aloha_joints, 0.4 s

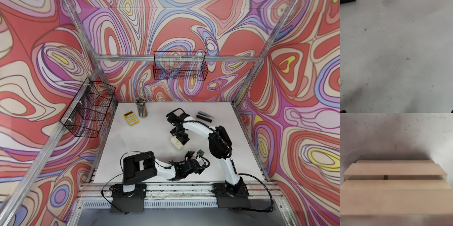R joints 44 128 108 -70 -2 91, 312 -6 65, -3 2 -100, -74 -68 1, 91. L joints -78 106 46 30 -25 -14, 171 -128 81, 59 -66 -47, -75 -66 0, 91. Camera -112 67 907, 63 -1 -78, -1 -100 0
[-1.366, 1.853, 0.794, 0.520, -0.444, -0.243, 0.99, 0.761, 2.242, 1.878, -1.215, -0.039, 1.580, 1.00]

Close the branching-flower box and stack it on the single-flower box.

[-1.366, 1.853, 0.794, 0.520, -0.444, -0.243, 1.00, 0.759, 2.215, 2.013, -1.384, -0.039, 1.578, 1.00]
